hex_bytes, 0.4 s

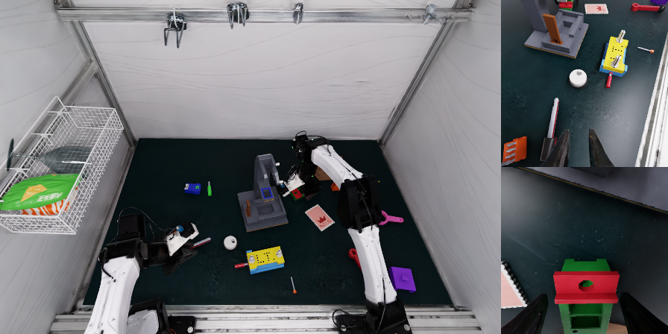R 211 851 591, 0 100 1, -46 -1 89, 76. L -168 755 309, 67 65 37, 48 0 -88, 23. Camera 877, 1 77 64, 100 -1 0

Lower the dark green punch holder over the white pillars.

7F87FE7FE800800800391800800800800800800C0C
